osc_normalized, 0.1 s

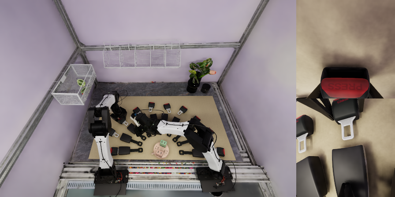R 281 174 43, 25 62 -74, 66 -67 -34, 0. L 371 277 25, -17 -19 -97, 76 -65 -1, 49. Camera -111 69 912, 61 0 -79, -3 -100 -2

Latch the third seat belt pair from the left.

[0.000, 0.000, 0.000, 0.000, 0.000, 0.000, 1.00, -0.002, 0.000, -0.001, 0.000, 0.000, 0.000, 0.27]
